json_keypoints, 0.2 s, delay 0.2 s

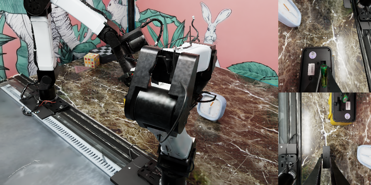R 147 -191 108, 8 41 -91, 100 1 10, 19. L 206 -7 80, -1 -61 -79, -100 -1 2, 13. Camera -406 -567 579, 62 59 -51, 69 -73 0
{"right": {"points": [136.8, -239.9, 216.7, 127.1, -190.9, 105.8, 165.9, -190.4, 109.6]}, "left": {"points": [206.6, 66.6, 175.3, 189.4, -6.8, 80.4, 222.5, -6.5, 79.9]}}

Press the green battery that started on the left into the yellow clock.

{"right": {"points": [136.8, -240.1, 216.6, 128.0, -191.0, 105.9, 165.0, -190.5, 109.4]}, "left": {"points": [208.2, 65.4, 156.5, 194.2, -9.5, 62.6, 223.5, -8.7, 62.2]}}
